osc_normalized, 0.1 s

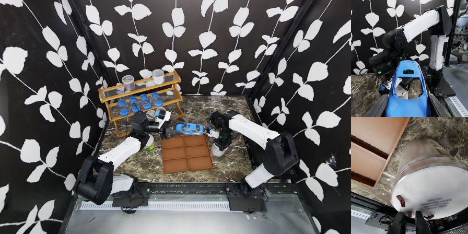R 204 -199 112, -15 -12 -98, 62 -79 0, 16. L 209 49 311, -10 -99 6, -100 10 -2, 50. Camera -158 75 873, 61 0 -79, 1 -100 1

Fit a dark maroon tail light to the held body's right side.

[0.000, 0.000, 0.000, 0.000, 0.000, 0.000, 0.78, 0.000, 0.000, 0.000, 0.000, 0.000, 0.000, 0.85]
